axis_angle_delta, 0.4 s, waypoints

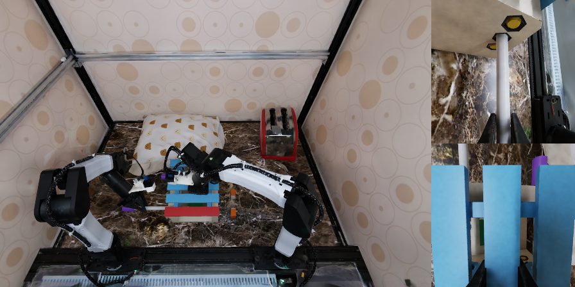R 218 23 178, 20 34 -92, 98 0 21, 32. L 172 225 90, -37 -59 -72, -90 2 44, 15. Camera -151 -56 866, 64 -1 -76, -1 -100 0

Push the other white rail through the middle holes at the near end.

right position: 0.0 0.0 0.0; rotation: 0.78 0.24 -0.58 0.1; gripper: 2.2
left position: 0.1 -1.8 -0.1; rotation: 0.73 -0.53 0.43 0.7; gripper: 1.2
